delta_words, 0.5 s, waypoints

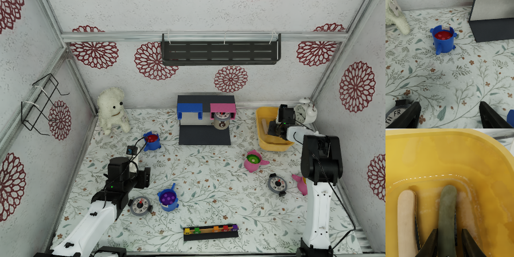R 415 876 728, 14 73 66, 98 0 -21, 32. L -203 772 442, 14 61 78, 99 -2 -16, 70. Camera 897, 0 77 64, 100 0 0

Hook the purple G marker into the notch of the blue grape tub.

R left 4 up 32 near 10 tipaway 2 open 1 L right 129 down 4 near 91 tipnear 22 cw 31 tipleft 12 close 26
